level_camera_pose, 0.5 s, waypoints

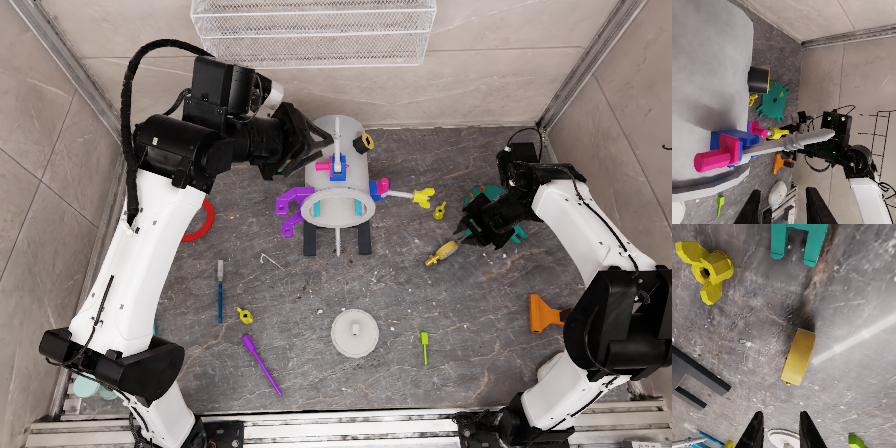R 272 736 350, -35 93 6, 63 29 -72, 23. L -24 473 378, 71 57 40, 59 -80 10, 24. Camera 838, 0 89 45, 100 0 0
R568684337465593506563529428023 L494618345571557540559420510024

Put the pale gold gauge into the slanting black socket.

R568688336461591485557511419023
